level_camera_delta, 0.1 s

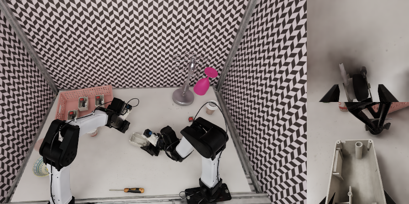R -46 852 431, -82 47 33, 37 -1 93, 56. L -174 836 532, 15 92 36, 86 6 -51, 49. Camera 874, 0 76 65, 100 0 0

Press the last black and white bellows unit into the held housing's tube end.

R501502500499500499459 L500486500498500501501
